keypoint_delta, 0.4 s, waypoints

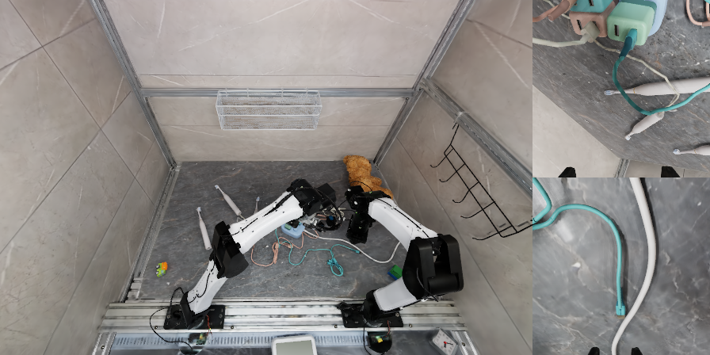R 350 799 366, 9 99 -8, 43 3 90, 18. L 81 676 420, -21 85 49, -51 33 -79, 50. Camera 886, 0 76 65, 100 -1 0

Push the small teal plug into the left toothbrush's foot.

R501517498535495493534492484 L447485509540518475460498497
